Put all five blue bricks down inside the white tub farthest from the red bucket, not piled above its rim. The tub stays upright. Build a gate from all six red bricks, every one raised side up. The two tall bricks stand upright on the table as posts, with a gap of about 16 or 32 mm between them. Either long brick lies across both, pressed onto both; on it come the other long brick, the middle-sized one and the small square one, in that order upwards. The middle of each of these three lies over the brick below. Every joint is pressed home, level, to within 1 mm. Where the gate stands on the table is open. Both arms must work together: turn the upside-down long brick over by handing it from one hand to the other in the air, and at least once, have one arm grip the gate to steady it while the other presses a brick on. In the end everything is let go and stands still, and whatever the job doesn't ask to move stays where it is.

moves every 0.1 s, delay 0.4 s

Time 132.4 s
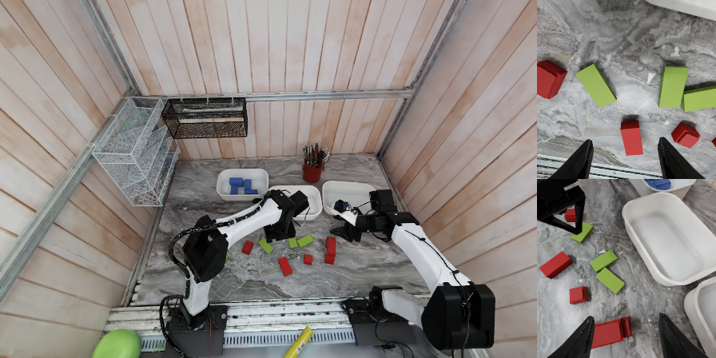C551 R561687347430565532541500591059 L512701338496600503597503523059

R494501498501498506500 L511501465499492497500
R495499499501498505500 L507500473500492497500
R496499498501498504500 L505500481500492497500
R496500498500498504500 L505499486501493496500
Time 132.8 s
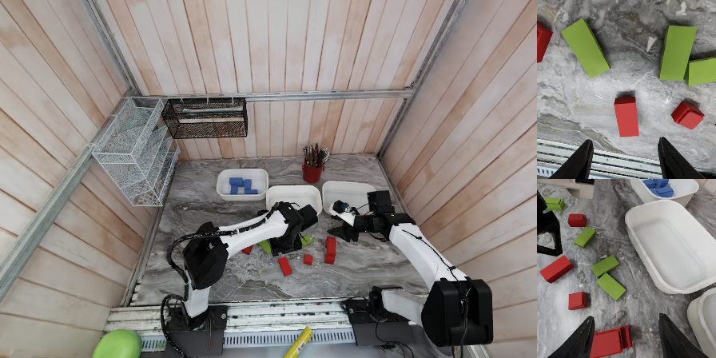C551 R559688347427561531539500592059 L517702327497600502596503527059

R497500498500499504500 L503499489501494497500
R497500498500499503500 L502496491501496497500
R498500499 L501495493501496497500
L500496494501497498500
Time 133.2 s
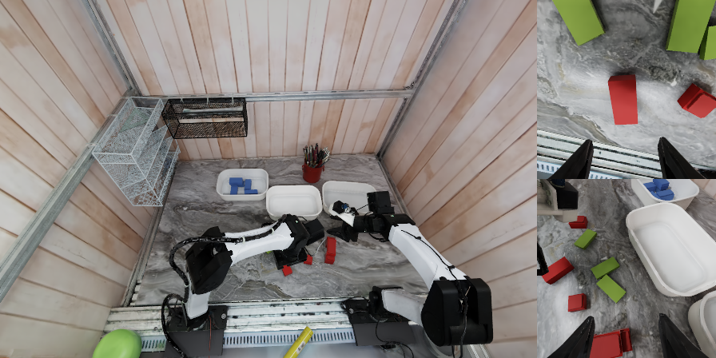C551 R558688348426560531538499592059 L519707319497600499595503531059

L499498494501497499500
L499497494501497499500
L499498494
L498499494
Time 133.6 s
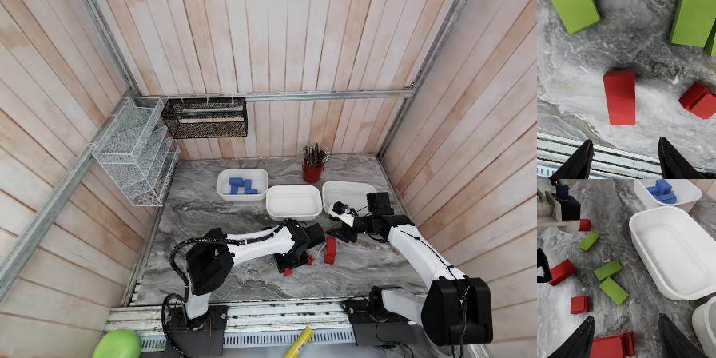C551 R557688347424558530537500593059 L521709317498600499594502534059

L498498495
L497496495
L497495496
L497494495
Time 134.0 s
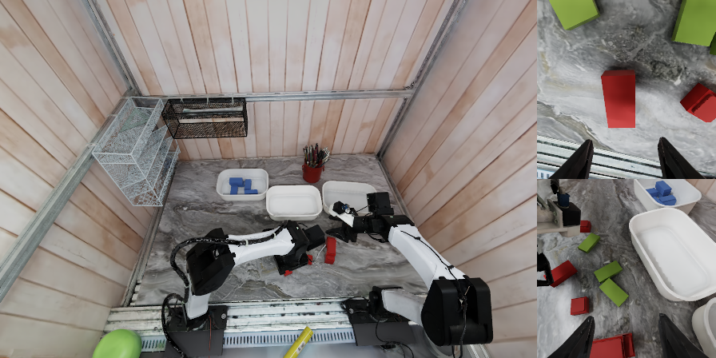C551 R557688347424557530537500593059 L521711317499600500594501535059

L496494495
L496494495
L496494496
L496494497
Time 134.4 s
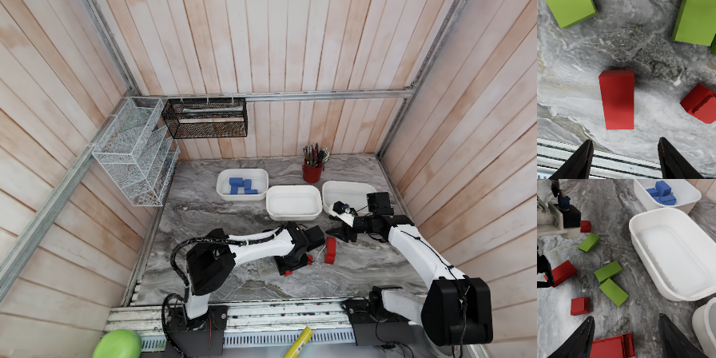C551 R557688347424557530537501593059 L521711317500600500594500535059

L497494499
L498496499
L499498500
hold
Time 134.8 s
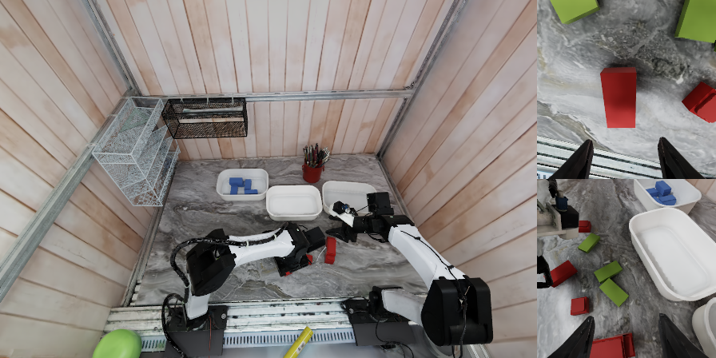C551 R557688347424557530537501593059 L521711316499600500593501536059

hold
hold
hold
R495500501501498503500 L500505501
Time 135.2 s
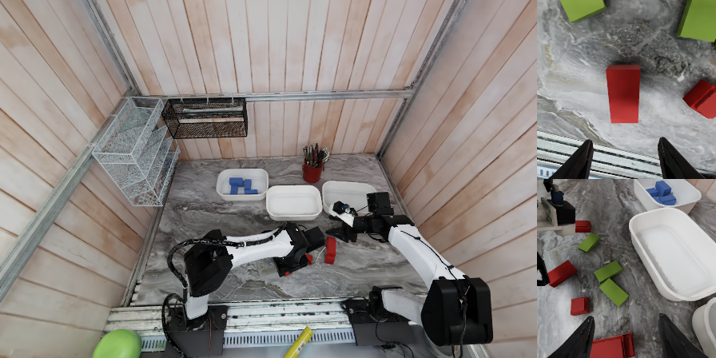C551 R557688347424557530537501593059 L520710315499600500593501537059

R490499502502496505500 L499510500500500499500
R480497505503493511500 L499518500
R470494506505489515500 L500522501
R463490508507486520500 L504520502
R459485509508485522500 L506519503
R458482510509485524500 L506518503
R458480510509485525500 L505519503
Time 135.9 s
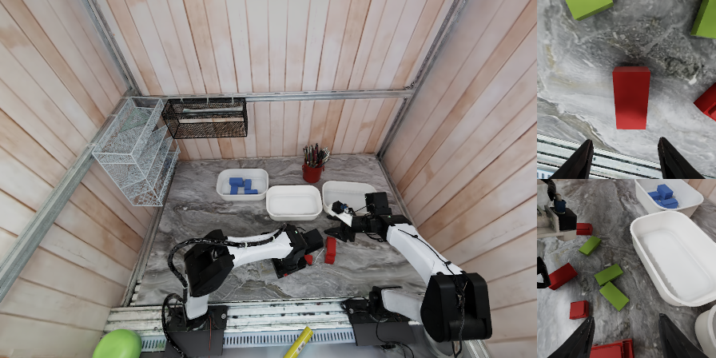C551 R555689348421554528534502594059 L519713314498600499593503537059

R461479509509485525500 L503518502
R463478509509486524500 L502517502
R468477507509487522500 L501515501499500501489
R471477504508489520500 L501514501499500501489
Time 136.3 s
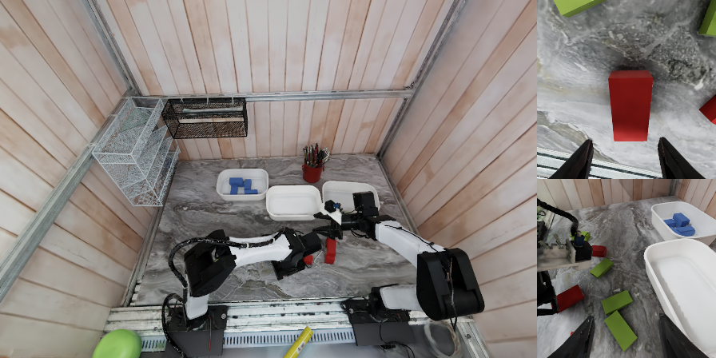C551 R543689350409538518521505598059 L519717315500600500593500537059

R477478502508490517500 L501513501499500502486
R480479500508492514500 L500512501499500502492
R485481499507493512500 L500512501499500502460
R488484498507495510500 L500511501499500502460
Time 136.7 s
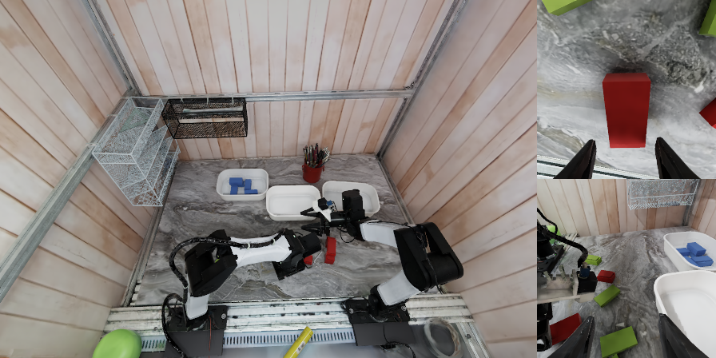C551 R532688353402518507509507599059 L520718315501600501593498537051

R493487499506496507500 L500510501499500502470
R496488499505498504500 L500509501499500501470
R497490499504499503500 L500509500499500501470
R497493499504499502500 L500509500
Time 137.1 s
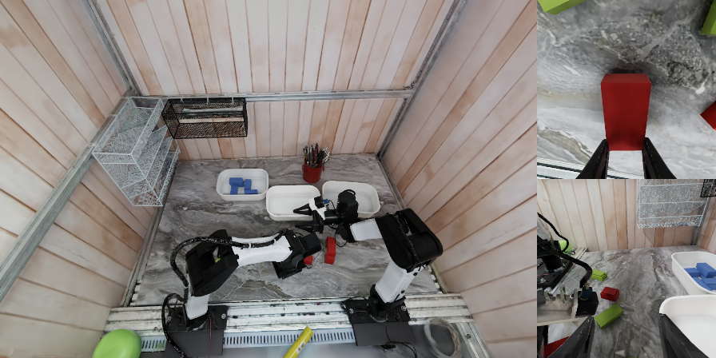C551 R526685353400505500501506600059 L520719315501600501593499537031

R497494500504499502500 L500505500
R498495499503499501500 L500501500500501502490
R498497500 L500494500503505503490
R499498501 L500487501506508503490
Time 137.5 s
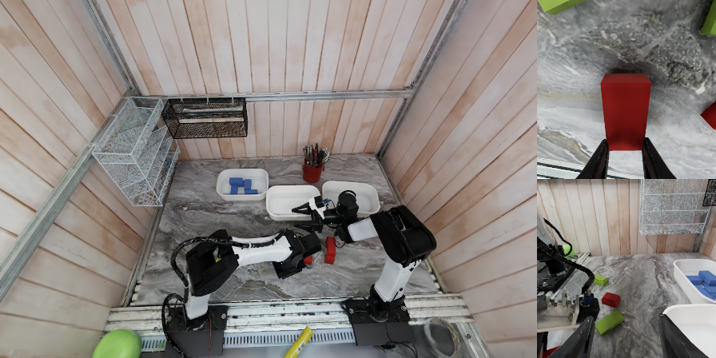C551 R526684353400502499499504600059 L520719315501600500593499537031

R499498501 L499482504510513504490
R499498502 L499477507514518504490
R499499501 L499473512517521503490
R500499501 L499470515519522502490
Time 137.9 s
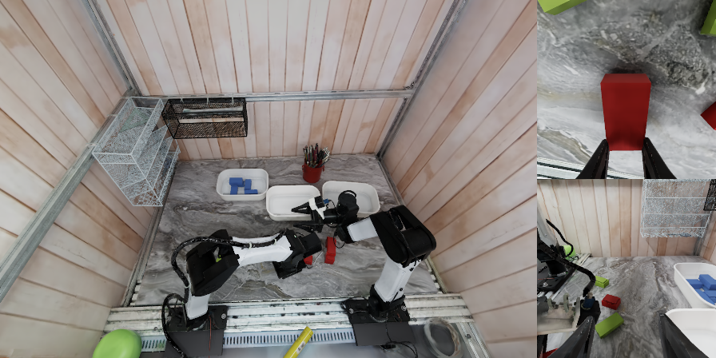C551 R525683353400501498498502600059 L520719315500600501593499537031

L499468518520523500490
L497470519521523499490
L496474520521524499490
L497476521521524498490
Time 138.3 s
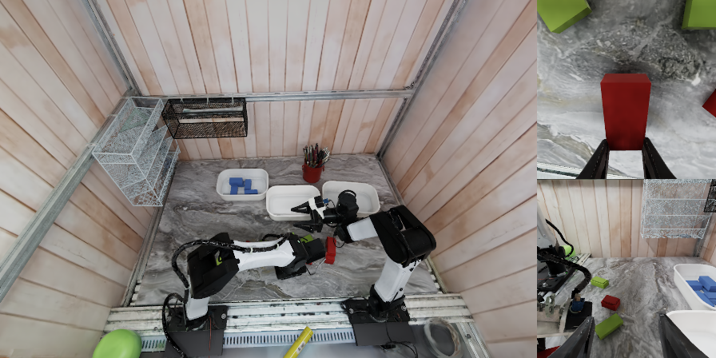C551 R525682353400500498498501600059 L519717315495599511598503521031

L501475523521524496490
L503475523522524495490
L505474524522524493490
L506474524522524492490
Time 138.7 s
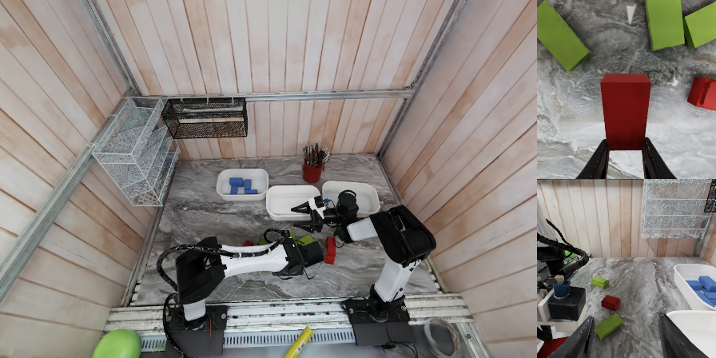C551 R525682353400500497497501600059 L517712318497596526600502503031

L507474525522524490490
L509473526522524489490
L509472528522523487490
L511470528522523486490
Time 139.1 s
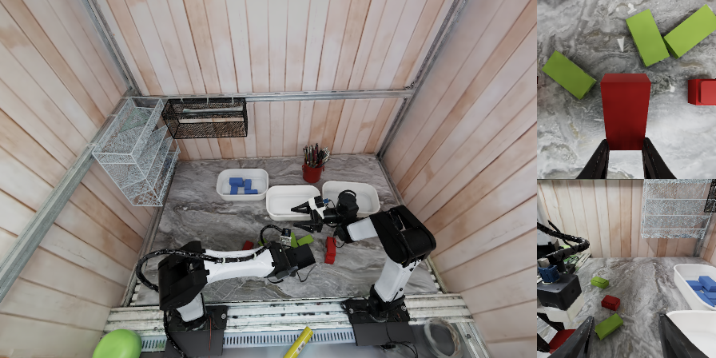C551 R525682353400500497497501600059 L514709323507591542597503477031

L513469527522524484490
L516468525521525483490
L517467523520526482490
L519465522519526481490
